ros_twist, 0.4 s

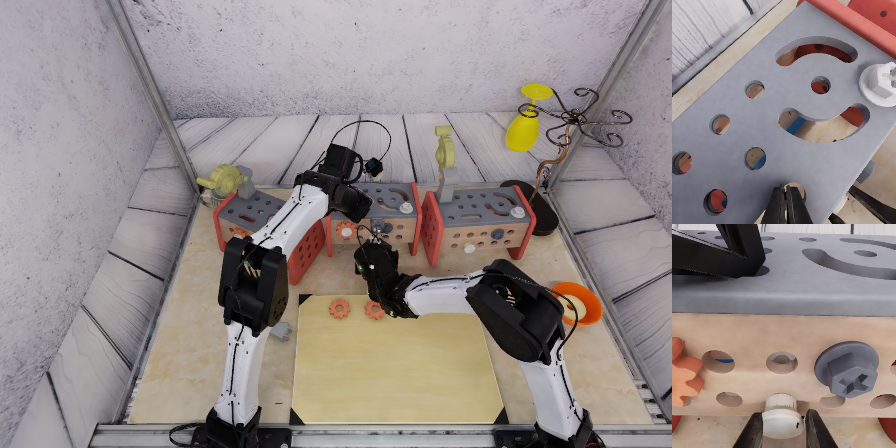R 450 20 91, 94 2 -33, 2 -100 -1, 26. L 510 45 167, 46 -48 -75, -73 -68 -1, 0. Camera -125 94 848, 65 2 -76, 1 -100 -2

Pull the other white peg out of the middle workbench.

right_twist: {linear: {x: -0.003, y: -0.013, z: 0.015}, angular: {x: 0.13, y: -0.06, z: -0.10}}
right_gripper: {position: 0.010}
left_twist: {linear: {x: 0.024, y: 0.011, z: 0.010}, angular: {x: 0.07, y: -0.04, z: 0.08}}
left_gripper: {position: 0.000}
